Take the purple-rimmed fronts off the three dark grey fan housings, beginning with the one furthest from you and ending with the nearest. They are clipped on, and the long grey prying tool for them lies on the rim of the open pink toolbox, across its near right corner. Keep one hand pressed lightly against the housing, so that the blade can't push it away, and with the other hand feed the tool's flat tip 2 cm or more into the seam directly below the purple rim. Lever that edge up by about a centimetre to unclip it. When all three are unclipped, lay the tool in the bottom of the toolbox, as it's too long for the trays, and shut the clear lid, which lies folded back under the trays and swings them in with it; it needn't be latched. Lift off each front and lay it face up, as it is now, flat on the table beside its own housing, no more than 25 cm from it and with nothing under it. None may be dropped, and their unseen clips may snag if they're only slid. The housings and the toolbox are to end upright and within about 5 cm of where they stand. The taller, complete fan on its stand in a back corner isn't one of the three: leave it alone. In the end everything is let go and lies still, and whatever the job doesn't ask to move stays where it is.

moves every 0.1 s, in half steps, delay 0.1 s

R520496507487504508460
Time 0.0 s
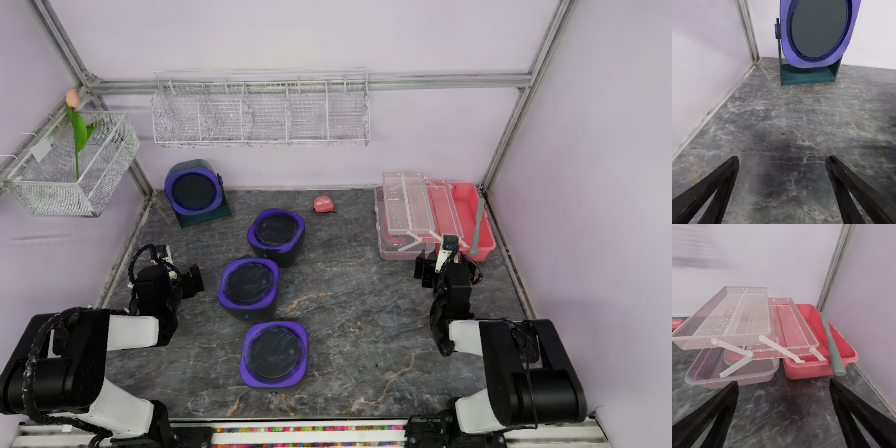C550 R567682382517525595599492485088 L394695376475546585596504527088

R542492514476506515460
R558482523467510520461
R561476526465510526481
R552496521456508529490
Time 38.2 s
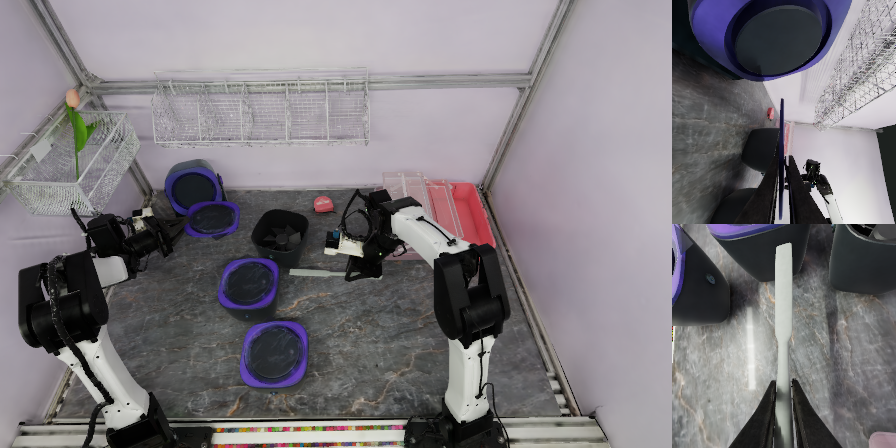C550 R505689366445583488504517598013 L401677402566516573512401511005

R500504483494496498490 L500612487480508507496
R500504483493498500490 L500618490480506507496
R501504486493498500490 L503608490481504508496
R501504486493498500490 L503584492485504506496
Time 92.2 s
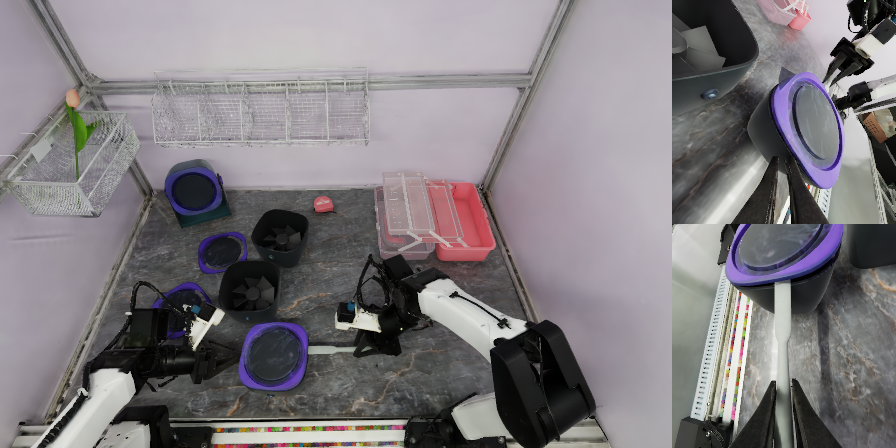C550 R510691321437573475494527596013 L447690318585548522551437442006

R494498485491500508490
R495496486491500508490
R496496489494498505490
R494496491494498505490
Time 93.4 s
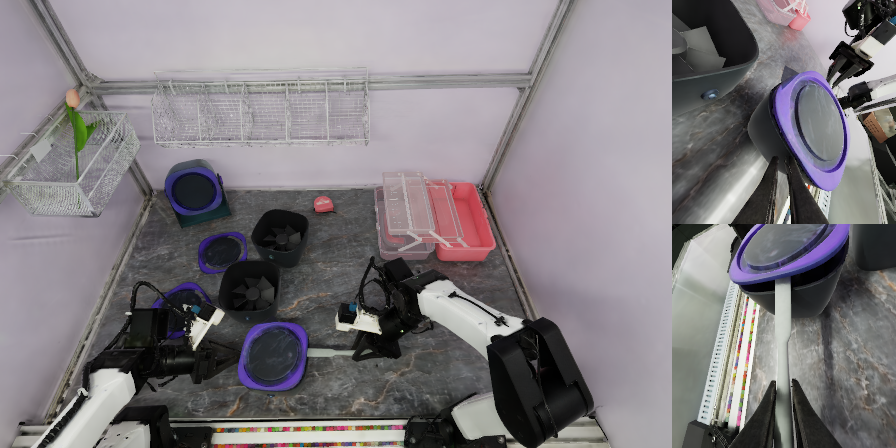C550 R509691318433569472493532594013 L447690318585548522551437442006

hold
hold
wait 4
R499498514502500497490 L484490505500500500524
R498496526502500494490 L468480509500500500524
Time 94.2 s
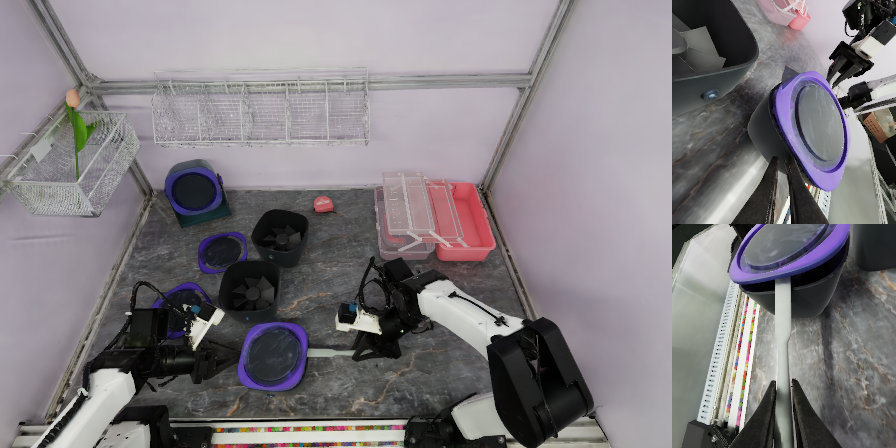C550 R509691318433569472493532595013 L447690318585549522551437441011

R498494536503500492490 L456470509498502499514
R499496542502500491490 L460468497495506496500
R501500538502500491490 L466470485495510494500
R503500532499500492490 L476472479496510492500
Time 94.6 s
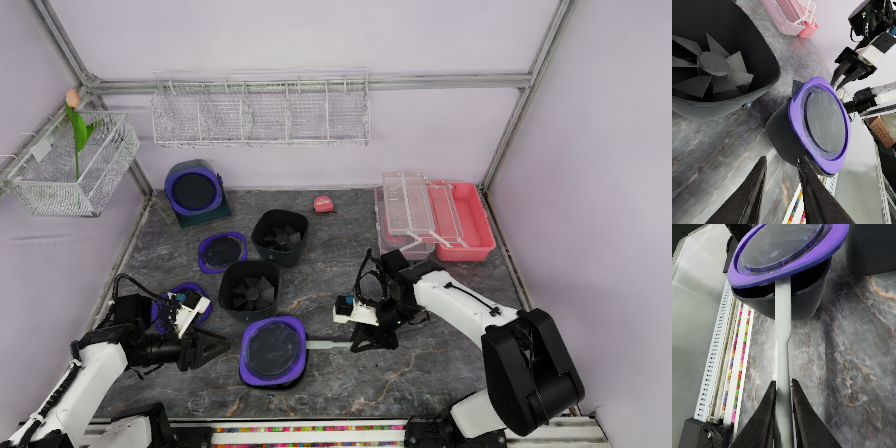C550 R508689323435571472493531595013 L438686324582551526556439443029

R504502525500500493490 L482472477497510490500
R509502524499500492490 L495480476497508490500
R512502524499500492490 L505486476496508489500
R513502522499500492490 L511490478494506491500
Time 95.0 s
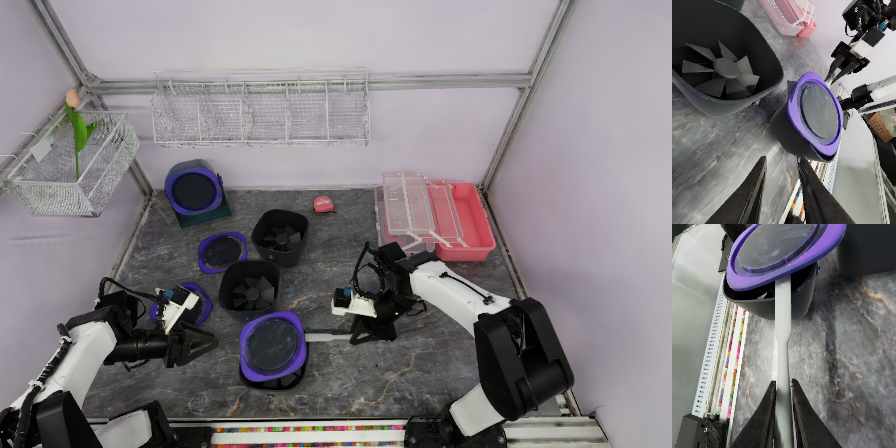C550 R508689327437572472493530595013 L434684324582551524554441441029

R515504516499500494490 L510490483493502490500
R519504512499500494490 L510490487493500490500
R522504511499500494490 L508492489493500490500
R520504513499500494490 L507492490494498491500
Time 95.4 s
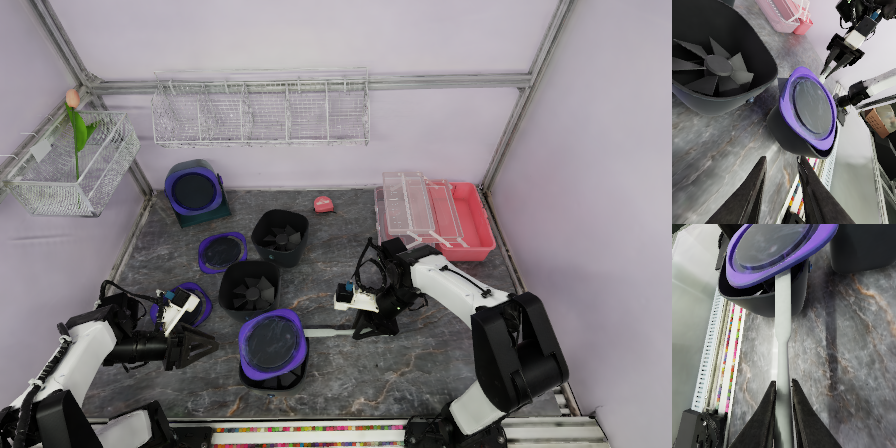C550 R510688329438573473494530595013 L434683322584551522552440440029

R513504510 L506494495495498494500
R509506504 L504498498
R506506502 L501500498
R505506504
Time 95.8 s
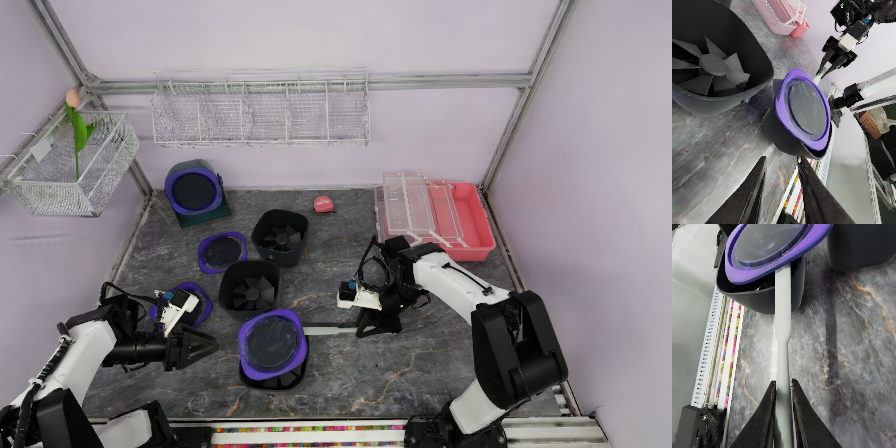C550 R511688330438574473494530595013 L435682321585548521551437441029

R505506504
R505506504
R505504504
R502502504
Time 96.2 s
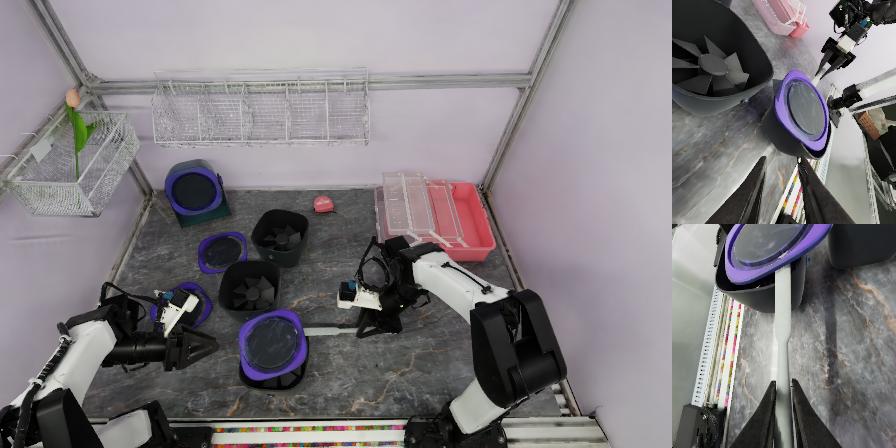C550 R511689330439574472494531595013 L435682321585548521550437441029

hold
hold
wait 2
R507500508500500497490
R512500517
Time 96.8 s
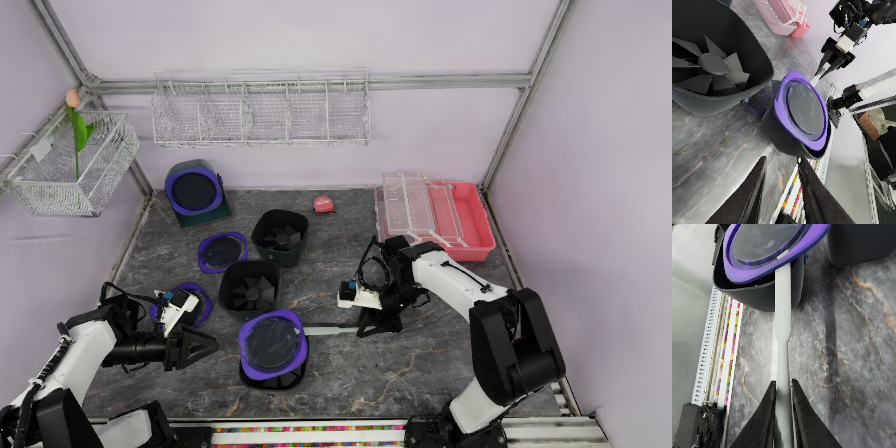C550 R512689331440575472494531595013 L435682321585548521551436442029

R518500523499500494490
R518500523
R520498517500498493490
R520498513500498493490
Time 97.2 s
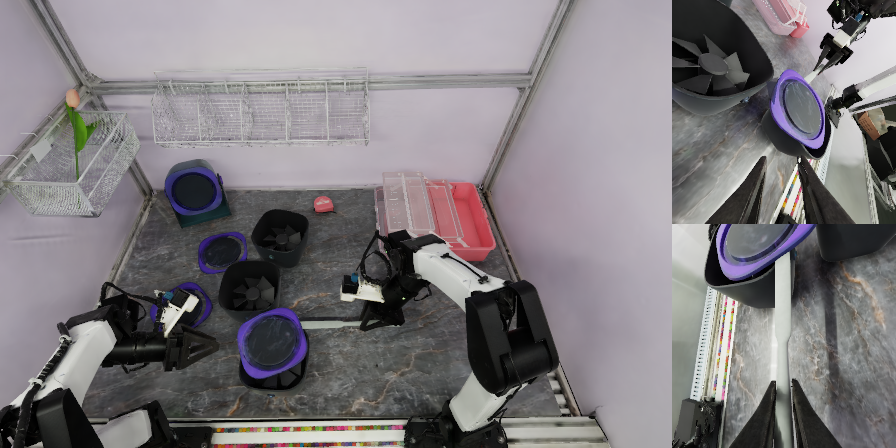C550 R514689335441576473496531595013 L435682321585548521550436442029

R518498506499498494490
R515504504
R513512500498498496490
R514518498
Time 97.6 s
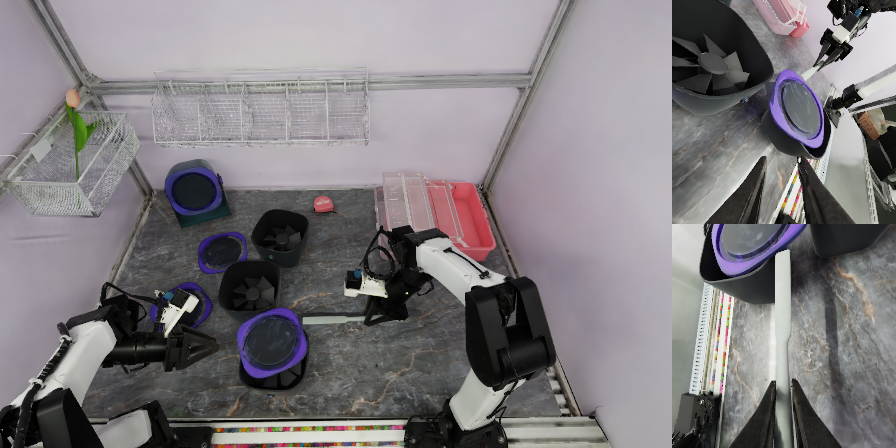C550 R516689337443577473497531595013 L435682321585548521550436442029

R513518500
R511516498499498494490
R508514496
R505512496
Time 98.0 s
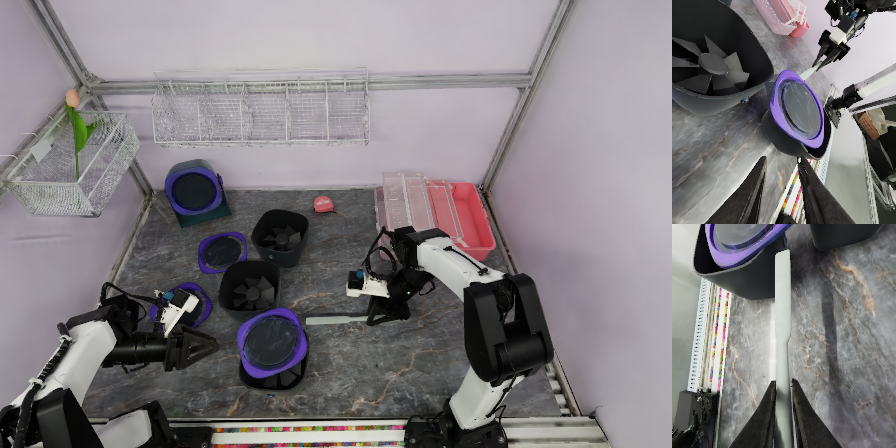C550 R518690338444578473497531595013 L435682321585548521551436442029

R504510495
R502508494
R502508494
R502508494
R502506494
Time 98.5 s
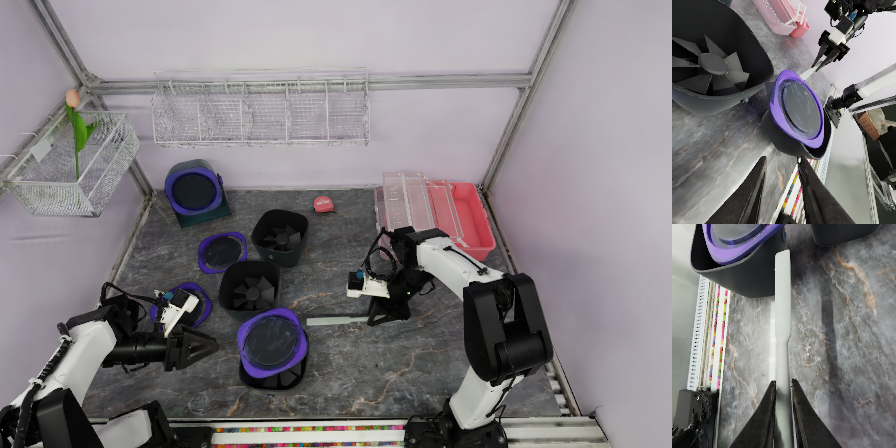C550 R518691338445579473497531595013 L435682321585548521551436442029

R501506496
R501506496
R501506496
R501504496
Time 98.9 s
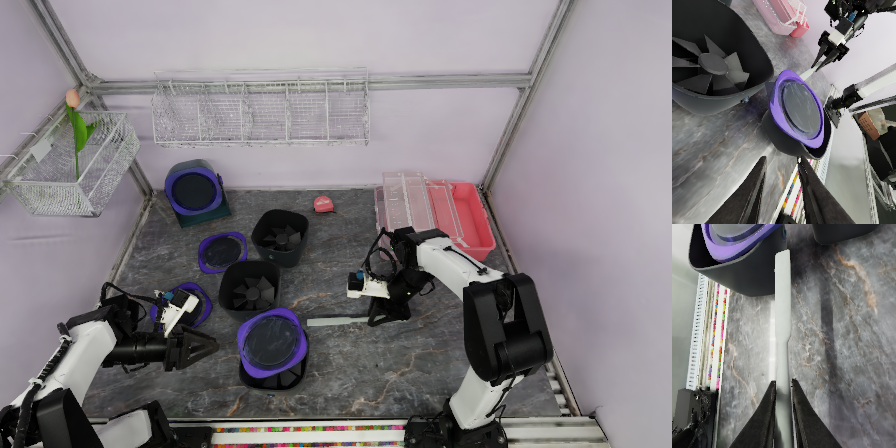C550 R518691338445579473497531595013 L435682321585548521551436442029

hold
hold
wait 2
R527478520501516498490
R553458543504532498490
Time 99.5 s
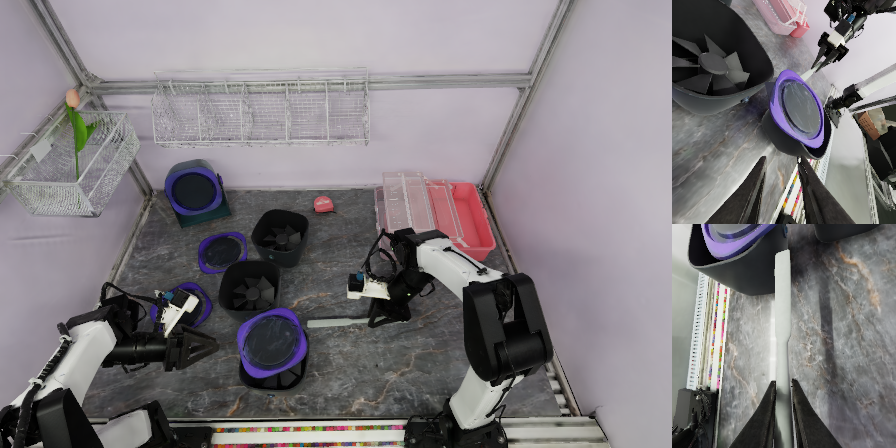C550 R519691337445579472497531595013 L435682321585548521551437442029

R575438559506544495490
R582420567509548494490
R574418561509544494490
R567426551506542495490
